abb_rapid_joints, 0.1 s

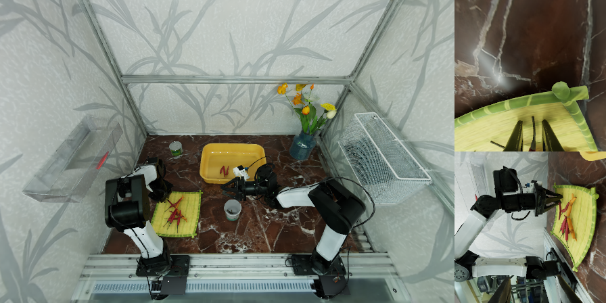R joints 39 103 44 48 -51 82, 251 66 166, 0 99 -13, -3 -13 -99, 43. L joints 12 100 57 -47 -1 -48, 280 355 26, 0 -1 -100, 86 -51 0, 18. Camera -128 59 868, 64 -1 -76, 0 -100 0
T_ROB_R: MoveAbsJ [39.1,103.4,43.5,47.5,-50.5,82.1], vmax, fine, tool0;
T_ROB_R: g_MoveTo 43.2;
T_ROB_L: MoveAbsJ [11.8,100.0,57.4,-46.7,-0.6,-48.2], vmax, fine, tool0;
T_ROB_L: g_MoveTo 18.1;

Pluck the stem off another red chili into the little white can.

T_ROB_R: g_MoveTo 44.2;
T_ROB_L: MoveAbsJ [11.5,100.4,57.4,-46.3,-1.1,-48.1], vmax, fine, tool0;
T_ROB_L: g_MoveTo 18.3;
